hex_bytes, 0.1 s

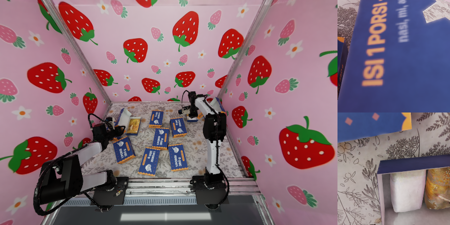R 197 702 544, 6 98 17, 0 -17 98, 31. L -368 691 417, 23 54 81, 93 -38 -1, 43. Camera 800, 0 77 64, 100 0 0

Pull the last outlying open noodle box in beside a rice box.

7FB8008028057FC7FCAF48067F980380C8067F8AF1
